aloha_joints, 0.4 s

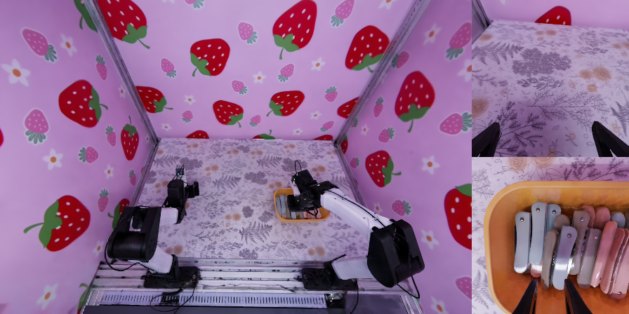R joints 21 82 52 -48 0 17, 270 -199 89, 27 10 -96, 7 -99 -8, 27. L joints -2 90 25 36 -6 -4, 390 305 80, 87 7 -48, 8 -100 1, 92. Camera -104 52 895, 63 1 -78, 1 -100 0
[-0.038, 1.572, 0.436, 0.635, -0.107, -0.061, 1.00, 0.367, 1.429, 0.916, -0.837, -0.001, 0.291, 0.29]

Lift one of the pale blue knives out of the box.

[-0.038, 1.572, 0.436, 0.635, -0.107, -0.061, 1.00, 0.452, 1.491, 0.964, -0.824, 0.069, 0.388, 0.30]
